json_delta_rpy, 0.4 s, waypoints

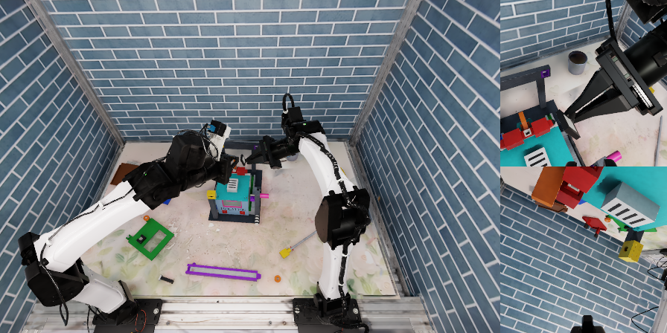R 394 -78 269, 4 85 -52, -88 -22 -42, 9. L 320 -28 362, 69 -55 -47, -54 -83 17, 19. Camera -120 -86 875, 63 1 -78, 0 -100 -2

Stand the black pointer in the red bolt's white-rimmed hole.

{"right": {"position": {"x": 4.9, "y": -6.2, "z": 11.4}, "rotation": {"roll": 4.9, "pitch": 1.6, "yaw": -1.7}, "grip": 0.00}, "left": {"position": {"x": -0.6, "y": -21.2, "z": -11.1}, "rotation": {"roll": -11.7, "pitch": 0.1, "yaw": 18.7}, "grip": 0.21}}
